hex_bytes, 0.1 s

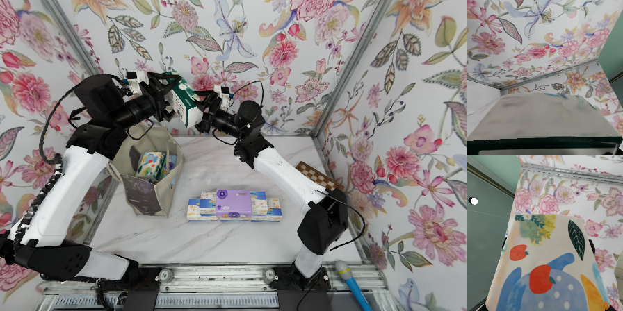R -132 292 433, -90 -32 30, -25 94 25, 77. L -167 274 471, 69 -1 72, 23 -94 -24, 92. Camera 793, 0 77 64, 100 0 0

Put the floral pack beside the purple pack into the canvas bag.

80080080080080080043A8008008008068047F22B8
